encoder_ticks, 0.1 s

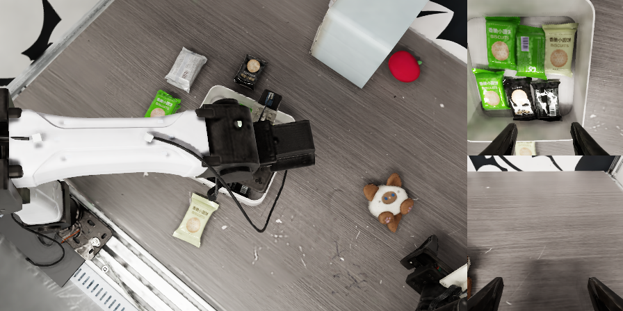R joints 1 92 21 42 4 1, 378 -308 52, 87 -5 -49, -5 -100 2, 85. L joints -43 102 80 -62 -10 -55, 277 84 103, 19 5 -98, 21 -98 0, 54. Camera 145 5 763, 19 15 -97, 62 -79 0
2065,3099,2286,2531,2094,2057,85,1558,3204,2962,1347,1939,1427,54

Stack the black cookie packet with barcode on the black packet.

2065,3099,2286,2531,2094,2057,85,1556,3211,2949,1366,1939,1424,50
